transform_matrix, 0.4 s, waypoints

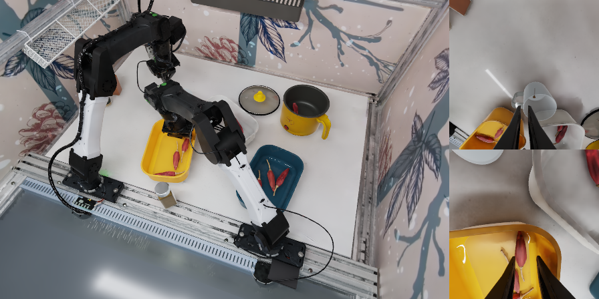R 263 81 53, 20 -11 -97, 15 -98 14, 33. L 426 224 140, 8 14 -99, 80 -60 -2, 12. Camera -252 -246 842, 53 18 -83, 33 -94 0
right matrix: 0.967 0.154 0.204 0.263 0.180 -0.977 -0.112 0.081 0.183 0.145 -0.972 0.053; gripper: 0.033
left matrix: 0.592 0.802 0.079 0.426 0.790 -0.597 0.137 0.224 0.157 -0.019 -0.987 0.140; gripper: 0.012

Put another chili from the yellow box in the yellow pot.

right matrix: 0.966 0.168 0.198 0.262 0.181 -0.982 -0.050 0.082 0.186 0.084 -0.979 0.052; gripper: 0.034
left matrix: 0.592 0.802 0.080 0.426 0.791 -0.597 0.137 0.224 0.158 -0.018 -0.987 0.139
